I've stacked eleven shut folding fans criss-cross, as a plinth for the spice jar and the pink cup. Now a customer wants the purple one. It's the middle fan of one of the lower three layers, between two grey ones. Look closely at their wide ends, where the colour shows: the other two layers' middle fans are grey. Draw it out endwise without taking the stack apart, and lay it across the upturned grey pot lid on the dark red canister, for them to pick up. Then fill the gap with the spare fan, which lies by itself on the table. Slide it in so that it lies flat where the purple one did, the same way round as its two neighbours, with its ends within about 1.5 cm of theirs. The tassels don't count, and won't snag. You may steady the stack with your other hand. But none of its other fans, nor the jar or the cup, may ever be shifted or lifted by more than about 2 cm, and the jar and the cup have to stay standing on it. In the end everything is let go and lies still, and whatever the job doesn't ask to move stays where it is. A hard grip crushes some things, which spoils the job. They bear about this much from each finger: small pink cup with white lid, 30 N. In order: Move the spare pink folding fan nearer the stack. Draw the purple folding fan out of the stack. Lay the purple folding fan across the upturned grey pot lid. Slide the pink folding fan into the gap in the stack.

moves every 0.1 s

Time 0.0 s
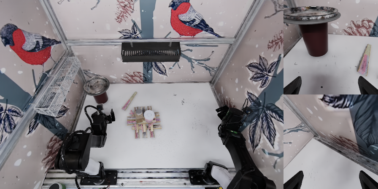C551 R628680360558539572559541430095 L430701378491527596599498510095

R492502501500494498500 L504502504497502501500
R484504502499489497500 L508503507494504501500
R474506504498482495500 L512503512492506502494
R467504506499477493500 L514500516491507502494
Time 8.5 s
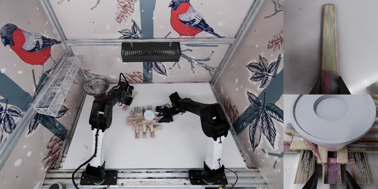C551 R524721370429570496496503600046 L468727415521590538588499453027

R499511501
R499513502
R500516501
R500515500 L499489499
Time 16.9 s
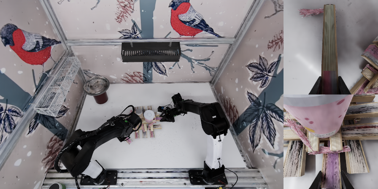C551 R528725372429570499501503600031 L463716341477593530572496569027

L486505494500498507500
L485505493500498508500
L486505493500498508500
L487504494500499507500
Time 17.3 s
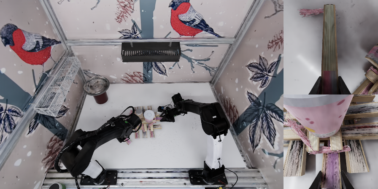C551 R528725372429570499502502600031 L461716341474592530572497570027

L491502496500499505500
L494500498
L497500499
hold
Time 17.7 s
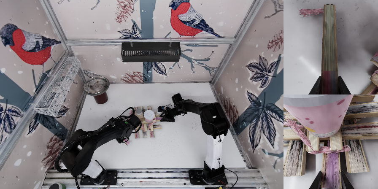C551 R528725372429570499502502600031 L459717340470591530571500570027

hold
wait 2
L501510499
L501520499
L501524500
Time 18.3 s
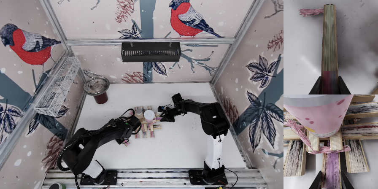C551 R528725372429570499502502600031 L458721338468591528571504570027

L504522503
L507516507503500497500
L507513507503500496500
L506508506503500497500
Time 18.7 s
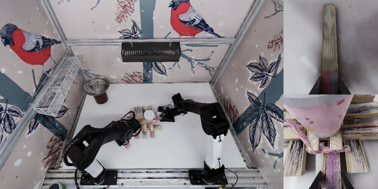C551 R528725372429570499502502600031 L458726338468591527571504570027

L505504505503500497500
L505501505502500497500
L504501504
L504501503501500498524
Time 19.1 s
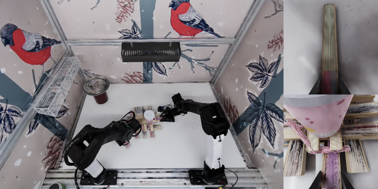C551 R528725372429570499502502600031 L458727339469591529571502570032

L503501503501500498525
L503501502501500498514
L502501501
hold
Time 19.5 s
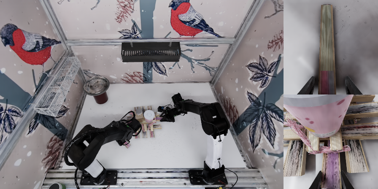C551 R528725372429570499502502600031 L459727340470590530571500570051

hold
L502488497
L503475495
L509465494501502500500
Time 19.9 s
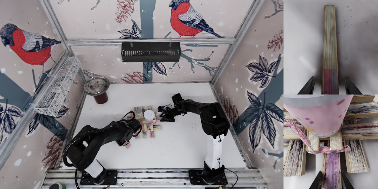C551 R528725372429570499502502600031 L459725339469591529571502570051

L517458496504504500500
L521467497508509503500
L520477498512512507500
L520484501515514508500
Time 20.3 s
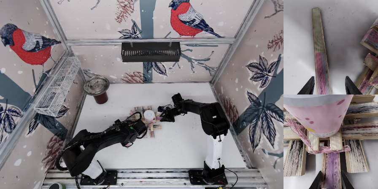C551 R528725372429570499502502600031 L466717337472589537578498562051

L522486506518515508500
L523488508520515508500
L525490509521516508500
L527491510521517508500
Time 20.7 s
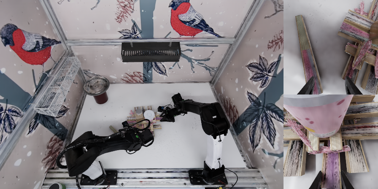C551 R528725372429570499502502600031 L475716336476578557589495545051

L527491511521517508500
L528489512521518508500
L530488511522518508500
L528489511520517507505
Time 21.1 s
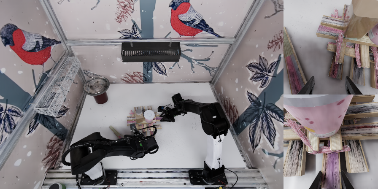C551 R528725372429570500502502600031 L484715337484566573597495525052

L527489511519515507505
L526491513516512505500
L526492513514509504500
L521493511511506502500
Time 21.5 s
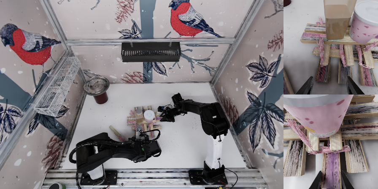C551 R528725372429570500502502600031 L490716339490556582599499513056

L518494510508503501500
L516494510506502500500
L516494509505501500500
L517493509504500499500
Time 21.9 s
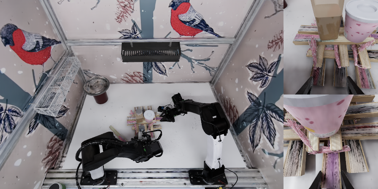C551 R528725372429570500502502600031 L493717341491554584599501510056

L516492510504500498500
L515493509504500498500
L513494509504500499500
L512494508504500499500
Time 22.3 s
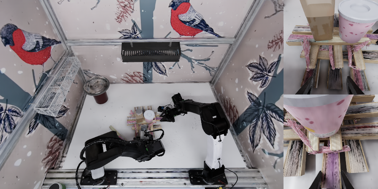C551 R528725372429570500502502600031 L496718342492553584600500510056

L510492507504500499500
L508491506504500498500
L507491505504500498500
L507491505503499499500
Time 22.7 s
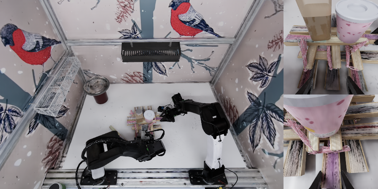C551 R528725372429570500502502600031 L497718342492553584600500509056

L506491505503499499500
L505493504
L501496502
hold
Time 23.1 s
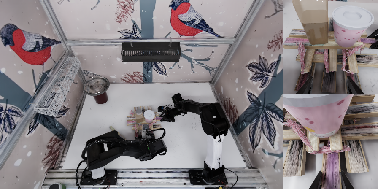C551 R528725372429570500502502600031 L499716343492551586599498510056

hold
hold
hold
hold
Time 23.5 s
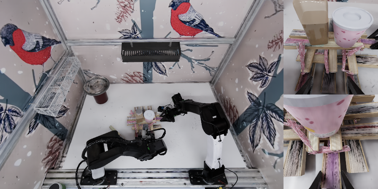C551 R528725372429570500502502600031 L499716343492551586599498510056

L500502509500500499495
L500502518501500498495
L500502518501500498495
L502504517500501497495
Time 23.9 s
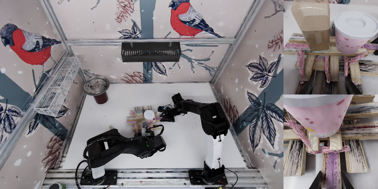C551 R528725372429570500502502600031 L498716348491549586599498512050

L504507514499502497495
L504510513499502497495
L504509508498502497495
L505507503498503497495
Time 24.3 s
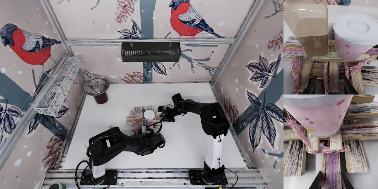C551 R528725372429570500502502600031 L498717352490548587599498512043

L504505500498503496495
L503505500498502497495
L501505499497502497500
L500506498497501498500
